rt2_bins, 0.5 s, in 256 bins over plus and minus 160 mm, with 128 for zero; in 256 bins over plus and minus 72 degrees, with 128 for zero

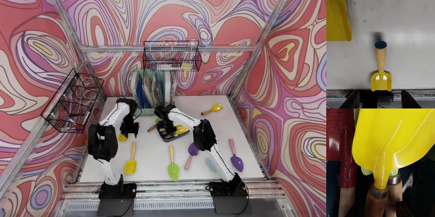R 356 0 40, 3 -12 -99, -91 -41 2, 39. L 280 248 125, -26 1 -97, -4 -100 0, 49. Camera -127 55 880, 64 -1 -77, -2 -100 0

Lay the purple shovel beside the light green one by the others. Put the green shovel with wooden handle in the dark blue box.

0 109 115 174 131 129 184 125 187 69 111 125 96 77 124
